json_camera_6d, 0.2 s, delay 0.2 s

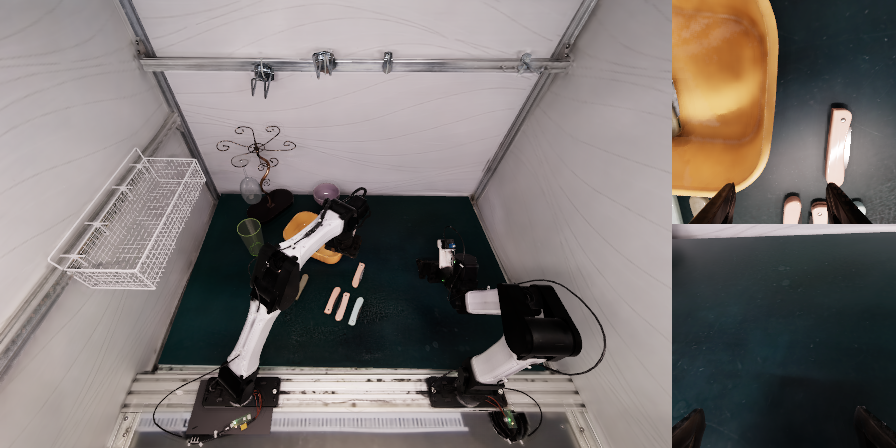R 334 130 951, -17 -34 92, 98 -4 17, 94. L 26 95 927, 4 50 86, 94 28 -20, 60. Camera 872, 1 -64 -77
{"right": {"position": [0.334, 0.130, 0.951], "rotation": [0.025, -0.940, -0.341, 0.985, -0.036, 0.172], "gripper": 0.094}, "left": {"position": [0.026, 0.095, 0.927], "rotation": [0.340, -0.820, 0.460, 0.940, 0.276, -0.202], "gripper": 0.060}}

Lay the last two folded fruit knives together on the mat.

{"right": {"position": [0.334, 0.129, 0.951], "rotation": [0.025, -0.940, -0.341, 0.984, -0.036, 0.172], "gripper": 0.094}, "left": {"position": [-0.023, 0.055, 0.949], "rotation": [0.361, -0.834, 0.418, 0.930, 0.292, -0.223], "gripper": 0.060}}
